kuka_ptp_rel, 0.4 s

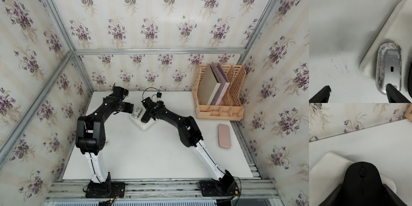R joints 40 154 131 -31 47 44, 548 3 62, 78 -29 -55, -35 -94 0, 58. L joints -7 112 86 -35 3 5, 478 239 113, 48 -11 -87, -22 -97 0, 84. Camera -127 49 895, 64 -1 -77, -1 -100 0

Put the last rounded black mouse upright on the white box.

R: PTP_REL {A1 -0.02, A2 0.19, A3 0.79, A4 -0.60, A5 -0.31, A6 0.31}
R: GRIP(70.5)
L: GRIP(85.0)
